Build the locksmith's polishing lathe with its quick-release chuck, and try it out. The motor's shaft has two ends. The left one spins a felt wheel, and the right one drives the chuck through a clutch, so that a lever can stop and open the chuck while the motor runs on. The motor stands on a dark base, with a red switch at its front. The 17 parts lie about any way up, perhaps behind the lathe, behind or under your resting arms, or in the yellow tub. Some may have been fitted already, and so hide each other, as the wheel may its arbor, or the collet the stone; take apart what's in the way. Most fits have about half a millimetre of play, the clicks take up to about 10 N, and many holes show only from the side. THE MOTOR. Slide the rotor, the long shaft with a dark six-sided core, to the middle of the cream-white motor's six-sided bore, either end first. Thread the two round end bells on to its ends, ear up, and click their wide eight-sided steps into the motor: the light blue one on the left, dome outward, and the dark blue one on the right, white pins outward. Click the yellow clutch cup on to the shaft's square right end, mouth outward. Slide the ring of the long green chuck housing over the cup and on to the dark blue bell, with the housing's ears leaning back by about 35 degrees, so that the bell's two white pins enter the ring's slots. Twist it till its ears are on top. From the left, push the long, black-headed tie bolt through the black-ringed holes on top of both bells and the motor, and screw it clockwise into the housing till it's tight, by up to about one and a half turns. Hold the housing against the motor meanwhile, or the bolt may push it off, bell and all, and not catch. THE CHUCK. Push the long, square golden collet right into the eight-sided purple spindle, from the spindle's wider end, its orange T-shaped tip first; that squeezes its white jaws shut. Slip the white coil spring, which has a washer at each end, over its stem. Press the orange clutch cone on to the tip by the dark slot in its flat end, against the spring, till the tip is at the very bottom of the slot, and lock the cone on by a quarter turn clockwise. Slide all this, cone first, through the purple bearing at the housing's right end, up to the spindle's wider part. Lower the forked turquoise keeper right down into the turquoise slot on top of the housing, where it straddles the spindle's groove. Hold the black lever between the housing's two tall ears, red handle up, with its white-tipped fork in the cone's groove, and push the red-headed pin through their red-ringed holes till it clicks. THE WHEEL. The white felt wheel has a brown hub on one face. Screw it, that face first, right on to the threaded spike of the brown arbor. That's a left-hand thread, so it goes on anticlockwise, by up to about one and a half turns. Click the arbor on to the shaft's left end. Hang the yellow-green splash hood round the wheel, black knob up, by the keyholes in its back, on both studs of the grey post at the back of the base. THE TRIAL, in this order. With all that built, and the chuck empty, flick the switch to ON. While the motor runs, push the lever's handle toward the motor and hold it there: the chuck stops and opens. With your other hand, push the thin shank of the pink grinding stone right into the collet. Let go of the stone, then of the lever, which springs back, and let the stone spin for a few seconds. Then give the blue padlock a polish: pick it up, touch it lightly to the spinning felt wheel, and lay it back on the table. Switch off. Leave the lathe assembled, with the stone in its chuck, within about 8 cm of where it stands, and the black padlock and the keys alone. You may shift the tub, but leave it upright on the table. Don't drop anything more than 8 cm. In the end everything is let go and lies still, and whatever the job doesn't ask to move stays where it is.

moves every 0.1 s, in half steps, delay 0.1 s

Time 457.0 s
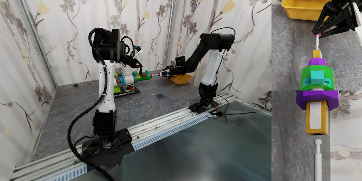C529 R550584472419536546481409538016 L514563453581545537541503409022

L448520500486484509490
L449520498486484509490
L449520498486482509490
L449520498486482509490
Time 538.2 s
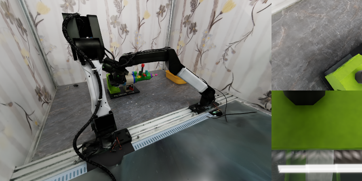C529 R465583424469569565591502542037 L436548434520571568597494479035

R499504498
R499506498
R500506497
R500506497
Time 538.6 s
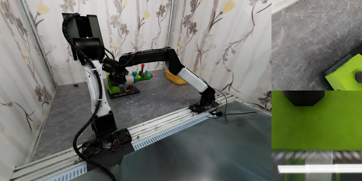C529 R465583424469569565591502542037 L436548434520571568597494479035

R499504498
R499504498
R499504498
R500508500
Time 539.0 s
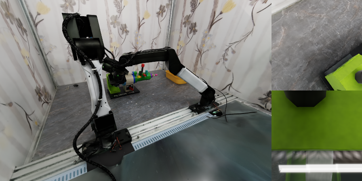C529 R465583424468570564591502542037 L436548434520571568597494479035

R500508500
R500508500
R500508500
R500508500
